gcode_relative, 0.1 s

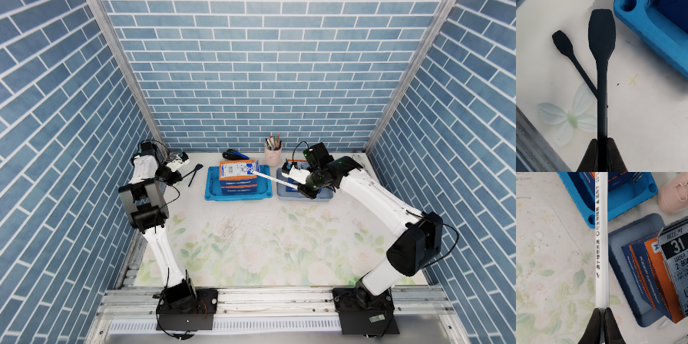R 346 -106 215, 38 27 -89, 86 -46 23, 5. L 491 425 97, 39 -28 -88, -69 -72 -8, 7. Camera -131 69 876, 64 -1 -76, -1 -100 1

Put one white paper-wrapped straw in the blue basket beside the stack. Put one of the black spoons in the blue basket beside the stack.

T1 G91 G1 X1.4 Y6.9 Z-3.3 A-0.2 B-0.1 C1.1 S0.0
T2 G91 G1 X-0.4 Y0.1 Z1.2 A0.1 B-0.4 C-1.3 S0.0
